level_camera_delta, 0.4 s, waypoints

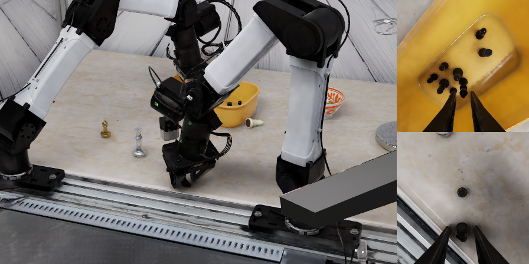R -29 716 1132, -17 95 27, 86 2 51, 45. L 0 681 1483, 20 98 8, 35 0 -94, 24. Camera 731, 0 47 88, 100 0 0

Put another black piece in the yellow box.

R503499501500500498455 L499501499500500500501
